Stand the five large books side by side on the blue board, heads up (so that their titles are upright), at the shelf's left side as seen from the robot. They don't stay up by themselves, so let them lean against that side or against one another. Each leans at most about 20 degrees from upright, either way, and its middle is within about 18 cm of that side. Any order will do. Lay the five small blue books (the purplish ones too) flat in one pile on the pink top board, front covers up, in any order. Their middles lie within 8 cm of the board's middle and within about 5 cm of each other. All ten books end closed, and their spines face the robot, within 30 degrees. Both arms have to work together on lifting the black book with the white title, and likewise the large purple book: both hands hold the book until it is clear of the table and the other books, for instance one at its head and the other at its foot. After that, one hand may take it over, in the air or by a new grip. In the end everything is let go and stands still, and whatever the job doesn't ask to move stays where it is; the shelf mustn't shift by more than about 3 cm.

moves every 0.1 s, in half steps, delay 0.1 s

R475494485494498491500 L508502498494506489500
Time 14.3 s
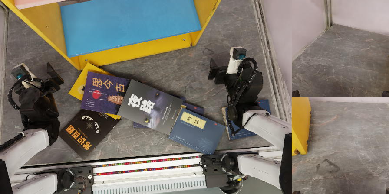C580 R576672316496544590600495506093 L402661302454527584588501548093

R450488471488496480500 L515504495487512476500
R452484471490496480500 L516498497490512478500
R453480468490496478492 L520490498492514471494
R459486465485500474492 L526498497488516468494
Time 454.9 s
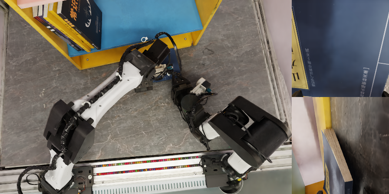C580 R529684303473536589507593465044 L495682304492597525518526405087

R499504515 L501498518508498498500
R499504515 L501498518508498498500
R501504514 L501498518508498498500
R500504512 L501498518508498498500
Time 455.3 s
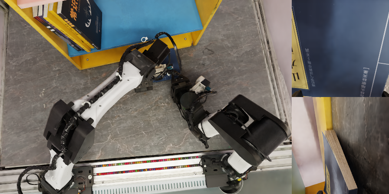C580 R529684305473535589507593465044 L495682304492597525518526405087

R502506508 L501498518508498498500
R500506502 L501498518508498498500
R502506502 L501498518508498498500
R500504502 L501498518508498498500
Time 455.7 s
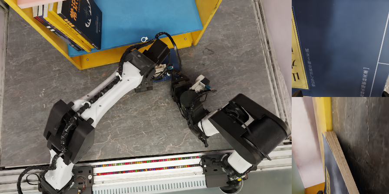C580 R529684305473536589507593465044 L495682305492597525518526405087

R500504502 L501498518508498498500
L501498518508498498500
L501498518508498498500
L501498518508498498500
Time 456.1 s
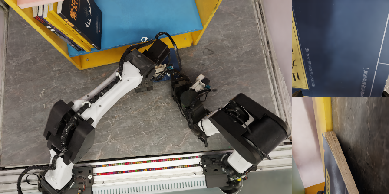C580 R529685306472536589508593465044 L495682305492597525518526405087

L501498518508498498500
L501498518508498498500
L501498518508498498500
L501498518508498498500
R502500500 L504498501508498498500
R500498502 L509500484508498498500
L509498482508498498500
L508498478506498501500
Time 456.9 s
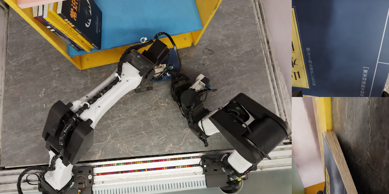C580 R529685306472536589508593465044 L495682305493596527519528406087

L510496476
L511492471
L508482468
L505470464
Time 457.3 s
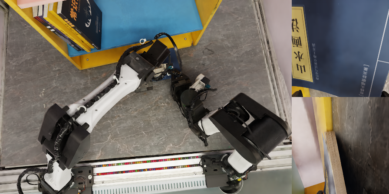C580 R529685306472536589508593465044 L495679305493595531520531407087

L488458451494502501500
L471454436490502502500
L471474426484504501500
R502504498500500500485 L457498406473506505500
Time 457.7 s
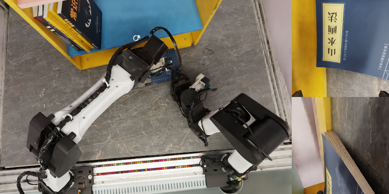C580 R529685306472537589508593464044 L492667308494591541523541412087

R501508496500500500485 L454522401467510506500
R502506498502500502491 L452534397463512507500
R502502500 L463532403464512505500
R502506498505500503485 L487534413466514503500
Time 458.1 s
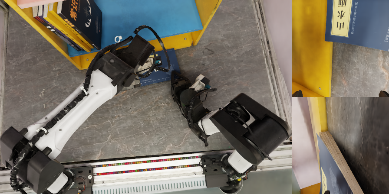C580 R529686306472539588510592462029 L482661305492590542525543413087

R501510494505500503485 L508544417466514503500
R501500494505500503487 L517554419464514503500
R503496493502500502495 L517556419464514503500
R504492491500500500495 L517556421464514503500
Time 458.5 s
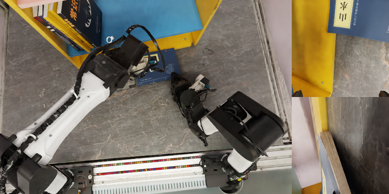C580 R529686306472537588509593464012 L480659304492590543525544414087

R504486491 L517556421464514503500
R504490489 L516548428466512503500
R506500487496500499492 L514538438469510500500
R507506484493502497493 L510528455475506499500
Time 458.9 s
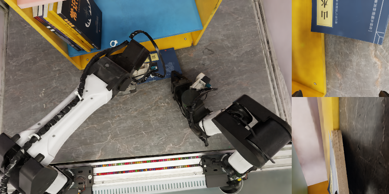C580 R529682306471534590507594467008 L481662299492592537521538410087

R507504484493502497494 L500524469482502500500
R508506486493502497494 L499518482488500500500
R509510486493502497494 L498514492494500501500
R509510486493502497495 L500510498
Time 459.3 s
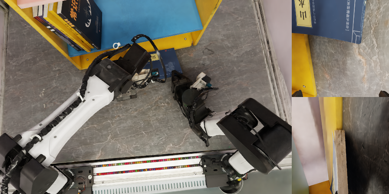C580 R529680306471534589507594466007 L482664294493595530520531407087

R509510486495502497495 L498506502
R508510488 L499504504
R508512488 L501500504
R508512488 L499498504
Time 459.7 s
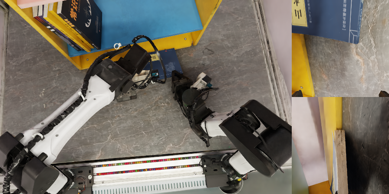C580 R529680306472535589508594465007 L481666294493596528519529406087

R508512488 L501498504
R506512491 L501498504
R504510491 L501498504
R505510493 L501498504
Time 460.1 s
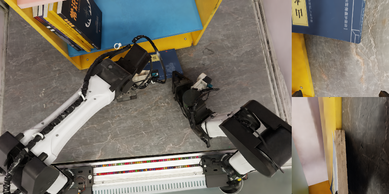C580 R529680305472535589507594466007 L481666294493596528520529406087

R505510495 L501498504
R504510497 L499498504
R504510497
R504510497
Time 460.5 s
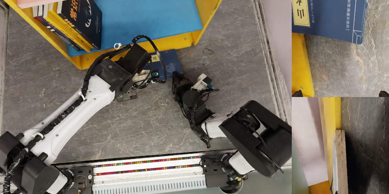C580 R529680305472535589507594466007 L482666294493596529520530407087

R504510497
R504510497
R504510497
R502508498
R504510497
R504508497
R504508497
R502508498
R504502491498498500495 L476484492501490496500
R505496485500496500495 L450470485504482489500
R504488481500494502495 L433456480505474485500
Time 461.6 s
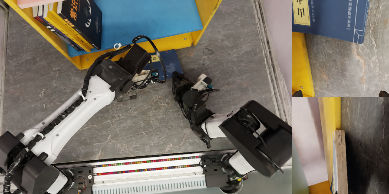C580 R530680305472535589507594466007 L480666293492596528521529407087

R501474475505494503494 L425434480512470477500
R496464468509496502495 L431426483515470473500
R491454465515496503494 L436436476511472473500
R487436464522496506494 L438444473511472473493
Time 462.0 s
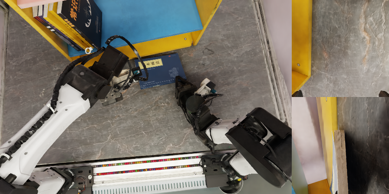C580 R532680299473537589508593464007 L467660290494595531536531412087

R485418464528496509495 L437450469511472473493
R483402467535498512495 L437452467511472473500
R479380474542500514495 L441452469511472473500
R476360480547502521495 L443454470513474473500
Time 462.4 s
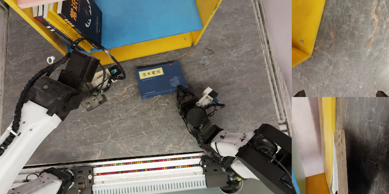C580 R533678289472536589513593467007 L455653285497593535552532421080

R476340482550504527495 L444458466511476473500
R479356496544506528494 L464468474508484478500
R482356500540508529494 L468468474510484480493
R480356500536508526494 L468474470508484480493
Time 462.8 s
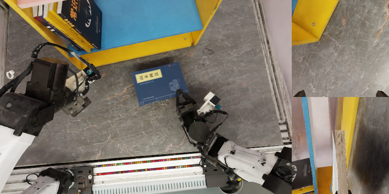C580 R531667284471525593514597479007 L445648281500591541565531431079

R473340495536506528494 L454472462510478478500
R474354503532506530494 L468472474509484482500
R477374509528506529494 L486478480507492484500
R477374509525506526494 L486484478507490484500
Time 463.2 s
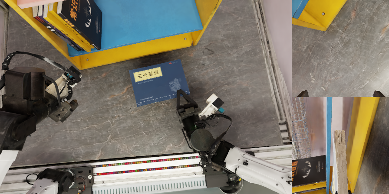C580 R530657281472517595513598486007 L437644277501589545574530440074

R470350504526504530494 L470482469509484482500
R469346506527502535494 L475480474509486484500
R470340504527504535494 L475472474511486482500
R478368502522504530494 L486482480507492484500
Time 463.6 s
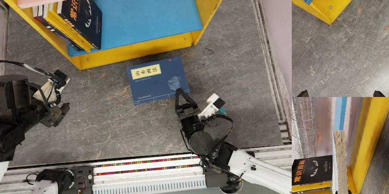C580 R528648281474513596514599490007 L432642274502587549581527448074

R474354501522504530494 L476484472509486482492
R474334501525504534494 L475480468511484482492
R478348502523502534494 L485482474509490484500
R480344500523502534494 L485478476511488484500
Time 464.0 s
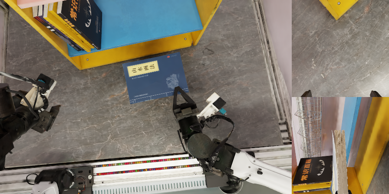C580 R524638280475510596515599494007 L425640269501585552587525458066

R486364501521502533494 L494486481507492484500
R480346500521502533494 L485484474509488484500
R479330498519504535494 L482480471513486481500
R485346499517502537494 L490484480511490484500
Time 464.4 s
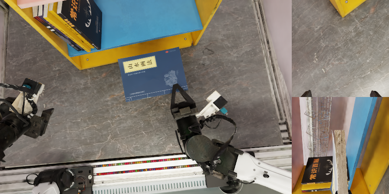C580 R522631280477509597517598495007 L422639266501584554591522465066

R487344498517502537494 L492484479511490484500
R496370499514502532494 L501486485509494486500
R489350498517502533494 L492486479511488486500
R485336497517502535494 L490482478513486483500
